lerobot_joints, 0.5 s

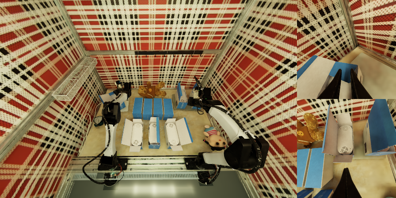R joints 1 83 70 -34 -1 10, 407 -292 206, 68 4 -74, -10 -99 -14, 0. L joints -7 139 112 -15 -65 -18, 591 390 141, 43 85 -28, 78 -52 -36, 21. Camera -50 53 799, 63 0 -77, -1 -100 -1
{"right_j1.pos": 1.2, "right_j2.pos": 82.7, "right_j3.pos": 69.7, "right_j4.pos": -33.9, "right_j5.pos": -1.2, "right_j6.pos": 9.8, "right_grip.pos": 0, "left_j1.pos": -6.9, "left_j2.pos": 138.7, "left_j3.pos": 112.2, "left_j4.pos": -15.2, "left_j5.pos": -64.6, "left_j6.pos": -17.6, "left_grip.pos": 22}

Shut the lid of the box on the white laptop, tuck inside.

{"right_j1.pos": 1.2, "right_j2.pos": 82.7, "right_j3.pos": 69.7, "right_j4.pos": -33.9, "right_j5.pos": -1.2, "right_j6.pos": 9.8, "right_grip.pos": 0, "left_j1.pos": -6.3, "left_j2.pos": 132.6, "left_j3.pos": 122.4, "left_j4.pos": -39.4, "left_j5.pos": -56.5, "left_j6.pos": -20.2, "left_grip.pos": 30}
